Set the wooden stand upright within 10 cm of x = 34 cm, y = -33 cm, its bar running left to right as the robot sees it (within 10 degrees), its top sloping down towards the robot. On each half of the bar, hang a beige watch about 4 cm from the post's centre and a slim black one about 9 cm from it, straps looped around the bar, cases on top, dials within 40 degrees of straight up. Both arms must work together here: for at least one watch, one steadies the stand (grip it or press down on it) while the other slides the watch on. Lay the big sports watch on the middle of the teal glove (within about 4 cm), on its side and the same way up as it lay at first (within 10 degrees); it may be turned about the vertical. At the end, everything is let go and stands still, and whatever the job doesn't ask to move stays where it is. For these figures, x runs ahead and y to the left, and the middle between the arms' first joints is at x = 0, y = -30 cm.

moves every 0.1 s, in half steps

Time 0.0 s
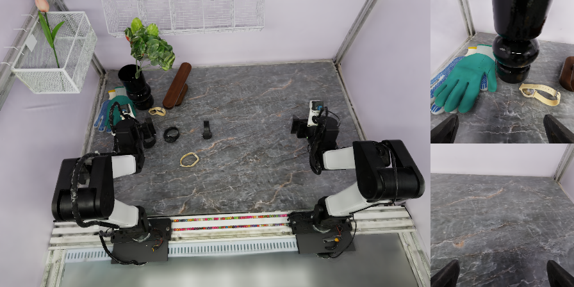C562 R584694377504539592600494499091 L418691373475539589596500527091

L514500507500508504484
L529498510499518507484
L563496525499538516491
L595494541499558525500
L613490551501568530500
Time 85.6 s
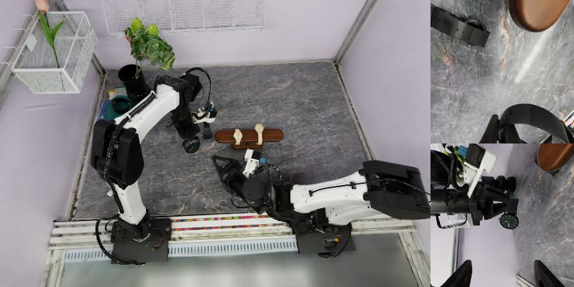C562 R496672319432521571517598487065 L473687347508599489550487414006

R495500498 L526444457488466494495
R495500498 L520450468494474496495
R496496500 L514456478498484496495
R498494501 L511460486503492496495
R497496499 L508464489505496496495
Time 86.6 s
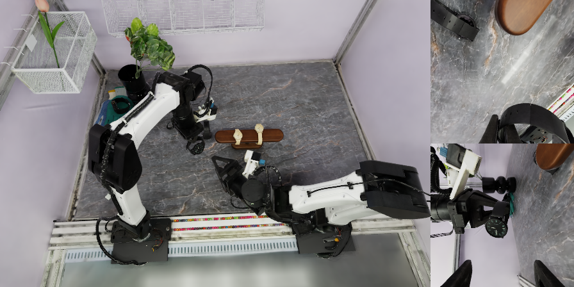C562 R496672319433521571515598486065 L477681342512598487561482423006

R498498501 L501494497
hold
L501504502
L501504502
L501504502
L501504502
L501504502
L501504502
L501504502
L501504502
hold
L501504502
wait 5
R493498503496498497500
R488496508492500493500
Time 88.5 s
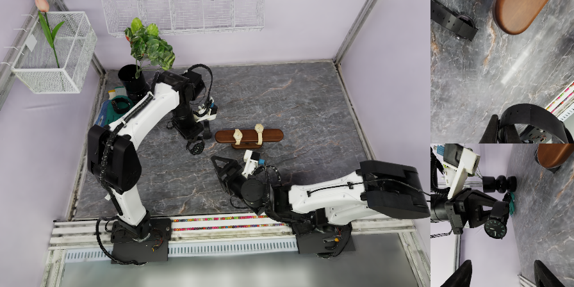C562 R495671319433520571515598486065 L477680342512598487561482423006

R476492520482500482500
R470494530474500473500
R466502536467500467500
R469520532461500461500
R476550525467498463500
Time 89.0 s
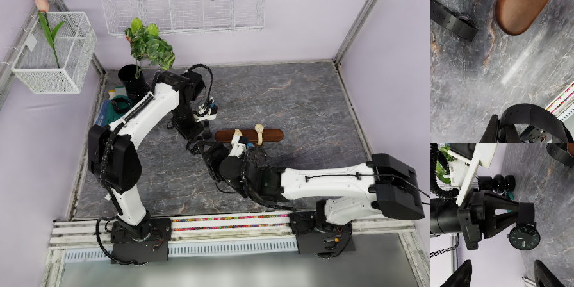C562 R485662327436535568523594474065 L477680342512598487561482423006

R487564519473498466500
R496568515482498475500
R493552514488500484500
R494530512492500493500
R493514508
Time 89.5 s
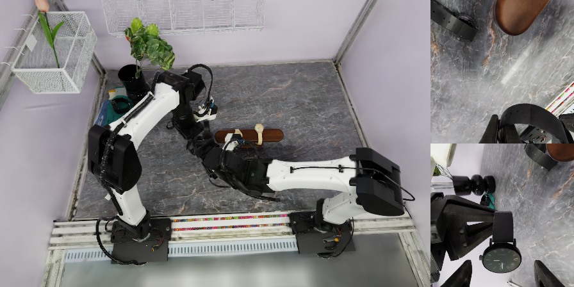C562 R482672330440549563536587466065 L477680342512598487561482423006

R498506505
R500504504
R502504504
R502502504
R502502504
R502502504
R502502504
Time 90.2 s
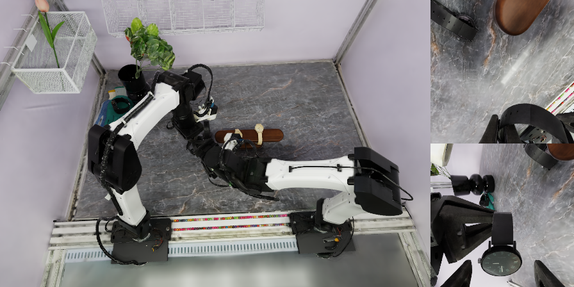C562 R482672331440550563536587465065 L477680342512598487561482423006

hold
hold
hold
hold
R495502504
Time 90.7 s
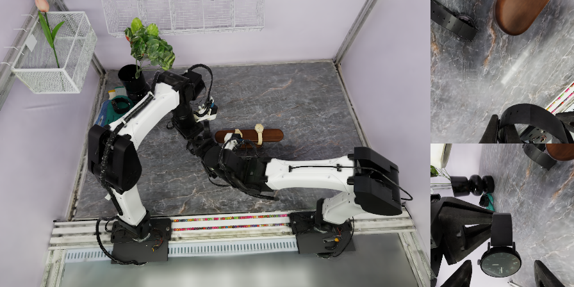C562 R482672331440550563535587464065 L477680342512598487561482423006

R491504509
R491502509
R495502504
R497498499
R496496497
R497496499
R497496499
R497496499
R497498499
R497498499
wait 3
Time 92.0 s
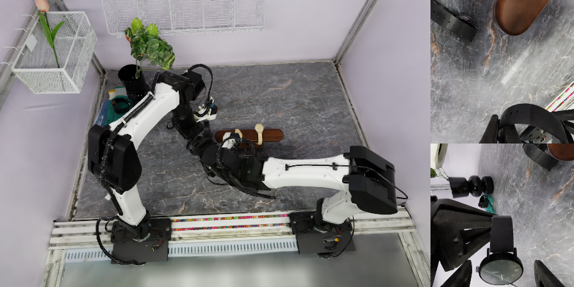C562 R481673332441551563535586464065 L477680342512598487561482423006

R500498500503500501471
R500498500503500501471
R500500500502500499484
hold
hold
hold
R501500502502500499506
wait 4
L500500500500502500519
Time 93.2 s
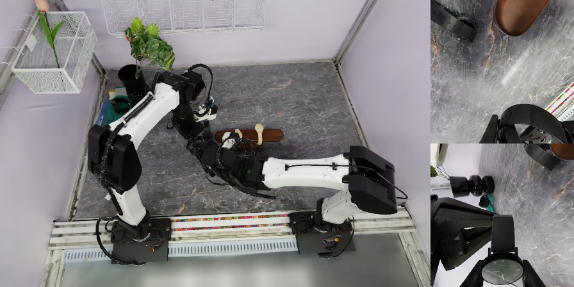C562 R481673332441550563536587465040 L477680342513598487561482423008

L499500498500502500519
L499500498500500500515
R504504500
R504504500
R504506500
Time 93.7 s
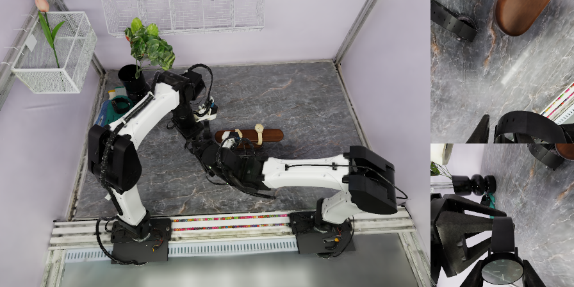C562 R480672332440549563535587466040 L477680342513598487561482423024

R504506498 L496484502
R504506498 L495470503
R504506498 L493442512501496497500
R504506500 L490420520501490493500
R521504503498498492500 L488440539501468475500
R537504507500496487500 L480470551497448457500
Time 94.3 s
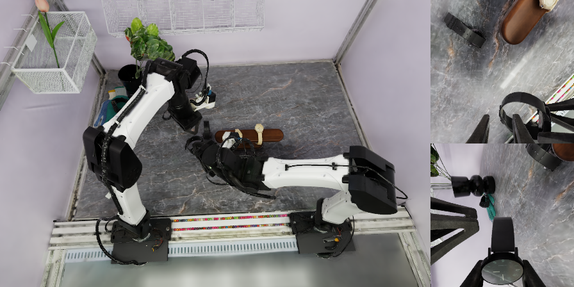C562 R481673333441550563537586465040 L476671346520598490565480427024

R577500512504488471500 L483512557489432445500
R607488516508478461500 L497528563490428436500
R628478519511472453500 L516540557484432430500
R632478517512468446500 L527544552480434425500
R631488515511466439500 L526542554479438424500
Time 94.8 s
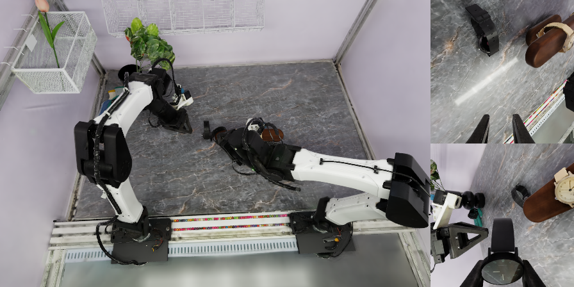C562 R504669340450558564556578472040 L472683352554584490578446468024

R630498513509466436500 L520542561476442423500
R633506514506466433500 L515536577481450427500
R631508515503466432500 L510532586485456432500
R630506513499468432500 L509518580492466442500
R626500513497468433500 L508506572496474449500
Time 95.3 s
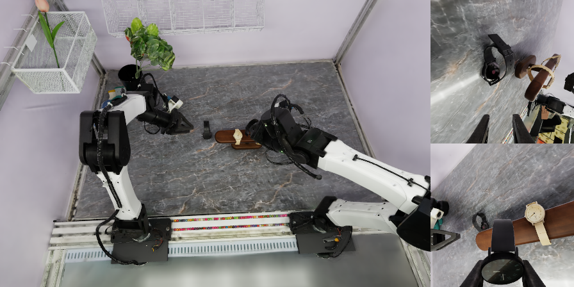C562 R533670348471573562584550480040 L473694363581558500558419501024

R624488514495470438500 L506494555499482461500
R624482514492472442500 L503492543501488469500
R625490511484472443500 L500488529503492479500
R621500511479470446500 L500486522504494485500
R604536510464464453500 L499486516504496489500
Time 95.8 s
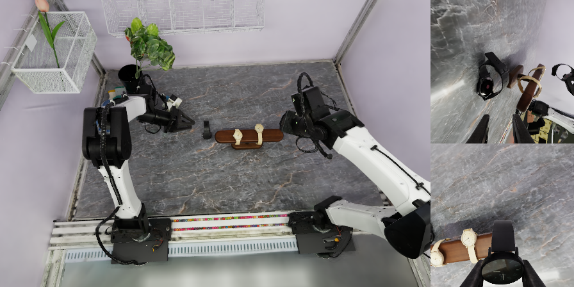C562 R560670354496584554597515483040 L474695368588548504547412505024

R588570509452458461500 L497490512505496491500
R558594501446456475500 L496490511503498492500
R536596496448456489500 L496492511504498494500
R496564495464462499500 L495494509502498495500
R469534495478470506500 L497496508
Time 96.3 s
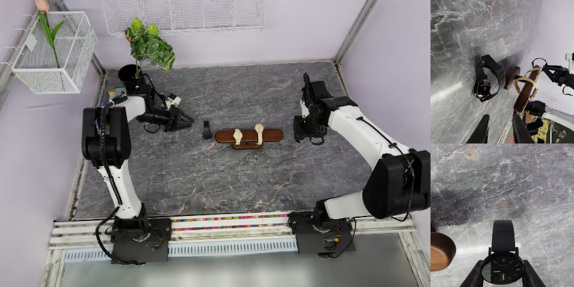C562 R574689355506597525600495498040 L474694369589545505545411505024

R453504498493478508500 L498498505
R446490499497486508500
R454486502499492507500
R465488501499496507500
R478490500497498508500
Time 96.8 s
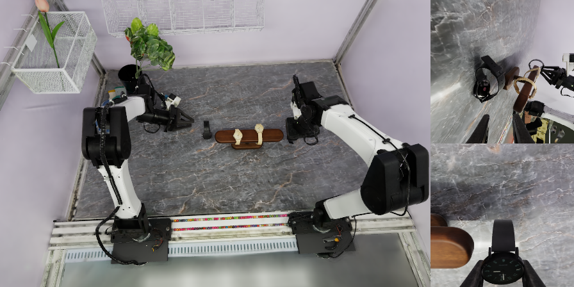C562 R568690355503597524600496505040 L474694369590544506544410505024

R484492499497500508500
R484492499497500508500
R484490499497498508500
R484490499499498507500
R487492500498498505500
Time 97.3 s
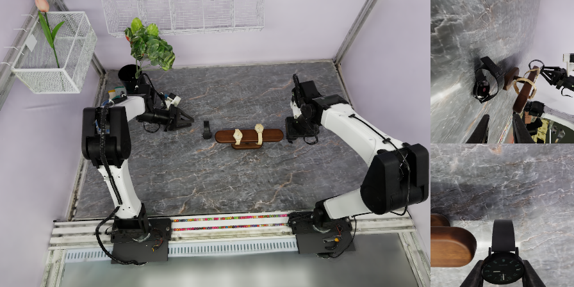C562 R568689355502597523600497505040 L474693370590544506544410504024

R490496498
R495498498
hold
hold
hold
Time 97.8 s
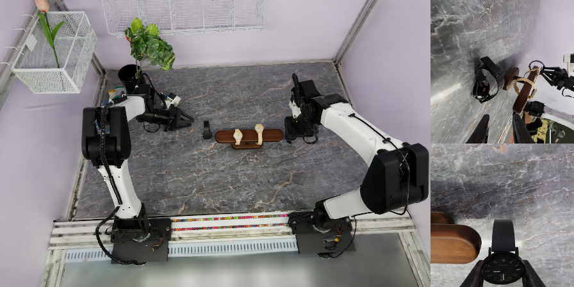C562 R567689355500597522600498506040 L474693370590544506544410504024

hold
hold
R496500500 L503494488501500511531
R489500501 L506488475501502520531
R478500500500504500500 L515468453504506545516
R471500499 L525448431505510566500
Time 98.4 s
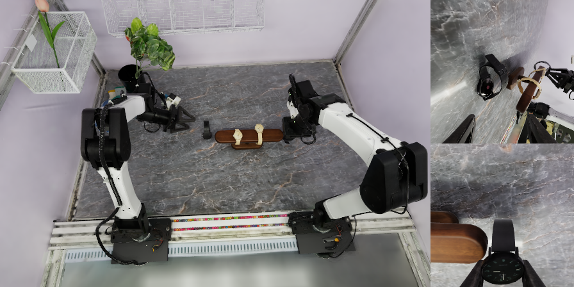C562 R564689354499598522600499506040 L474692367585553505553415504054

R469500499 L543432437506512582500
R471500499502506499500 L550434456502510588500
R476500500501506497500 L536462496498502589500
R479500501503506496500 L518488514492496590500
R480498505503506496500 L493522523486490591500
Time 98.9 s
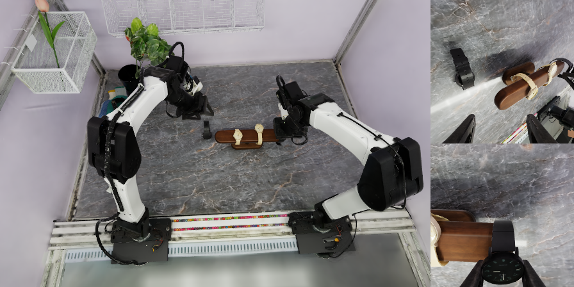C562 R556689353498598522600500506040 L489677367554584504584447490054

R482500504503506496500 L480546523483488590500
R483500506503506496500 L470546512484486583500
R486502507502504495500 L469530504490490576500
R488502508502504495500 L467514496495490564500
R491502509502504495500 L465506492497492555500
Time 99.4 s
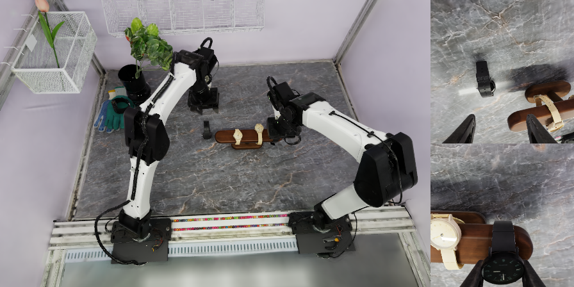C562 R551689354498598521600500506040 L491683373520598501598480495054

R496500506503504496500 L464506486496494544500
R499500507503504496500 L469506486497494535500
R501500506503504496500 L473506486497496526500
R503500505503502496500 L480504490499498521500
R504500505504502494500 L485502492501498515500
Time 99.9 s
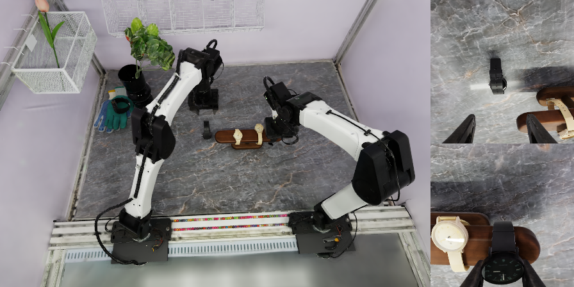C562 R549689354498598521600501505040 L488683373505600500600495497054

R507500506504502494500 L490502494502498513500
R507500506502502495500 L493504494501500511500
R508500507 L495504494499500507500
R507500506 L494502496
R506500504 L496502500
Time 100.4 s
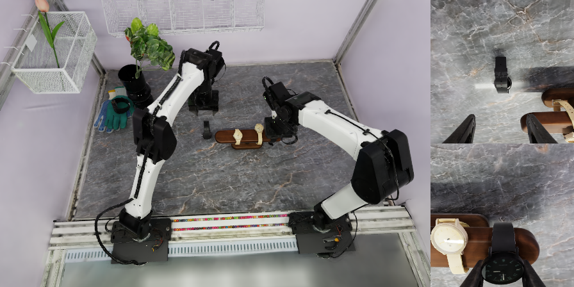C562 R549689355500598522600499504040 L487684372500600500600500498054

R505498502
R503498501
R503500501
hold
hold
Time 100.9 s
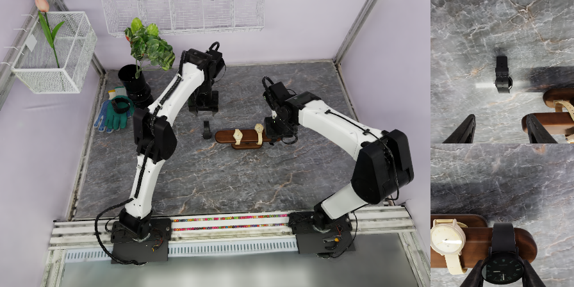C562 R550689355501598522600498504040 L487684372500600500600500498054

hold
hold
L500506491497502495470
L498514481492502493470
L491528458484504481484
L485520445483504468500
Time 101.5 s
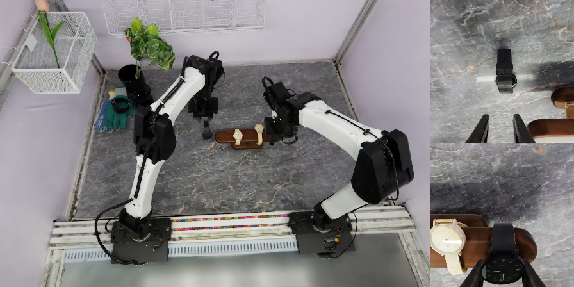C562 R550689355501598522600498504040 L485692366499599489600501497025

L490512441485504450500
L503504450493502435500
L520516457496502422500
L529532459495502416500
L523524487503496408500
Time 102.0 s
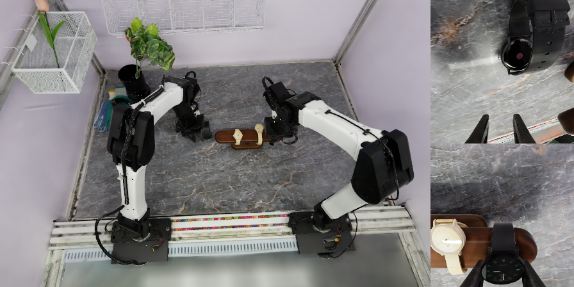C562 R550689355501598522600498504040 L480700353527593475596473503025

L510510513509488403500
L497472555524480402500
L491442584538476402500
L495424593546480414500
L498422589545486423500
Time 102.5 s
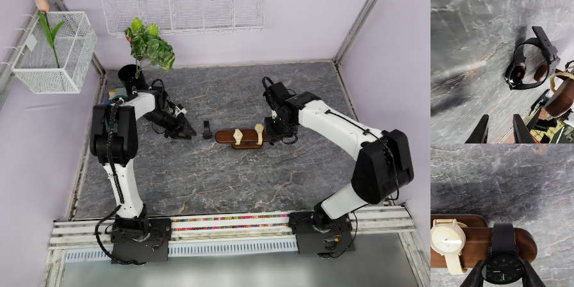C562 R550689355501598522600498504040 L474702361573567489568428515025

L503430572540492439500
L504438560533494449500
L504452547528498460500
L504462536522498467500
L505468524517500476500
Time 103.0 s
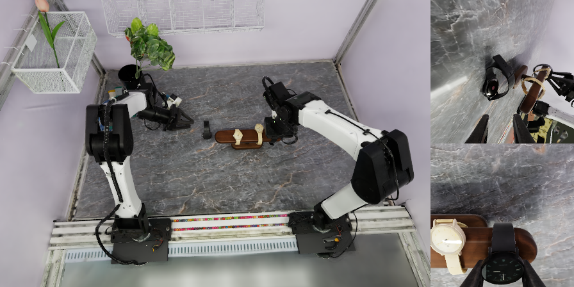C562 R550689355501598522600498504040 L473696370586551501550414508025

L505474515514502482500
L505476511513502485500
L504480509511502486500
L503482507509502487500
L503482505510502489500
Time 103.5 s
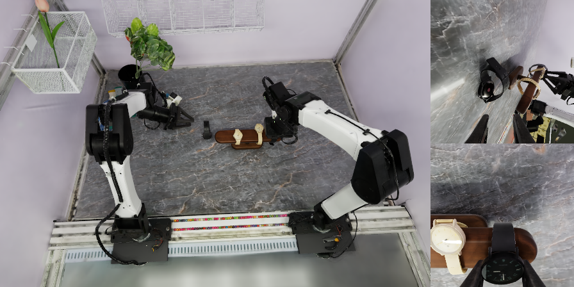C562 R550689355501598522600498504040 L473695371588547501547412506025

L501484506509500491500
L501488506506500495500
L501492502
L502494499
hold
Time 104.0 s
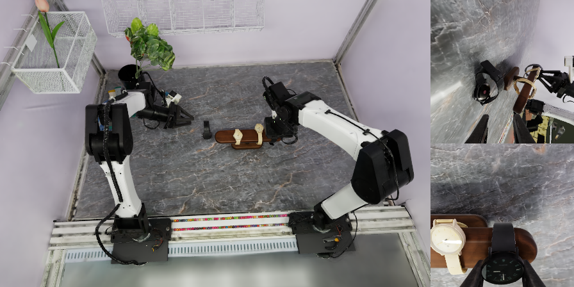C562 R550689355501598522600498504040 L473693372590544503544410503025

hold
hold
L511504499
L521510499
L543520497
L560528496
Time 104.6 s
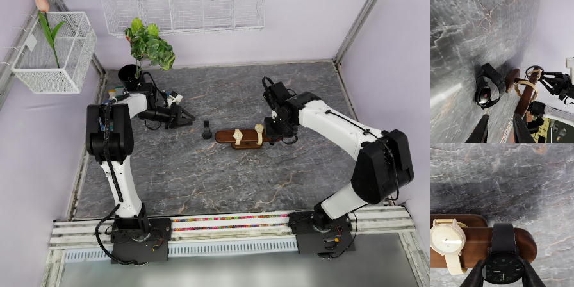C562 R550689355501598522600498504040 L476695372590544503544410503025

L568528499
L564526505
L547520511
L535520512
L523518511500494504500
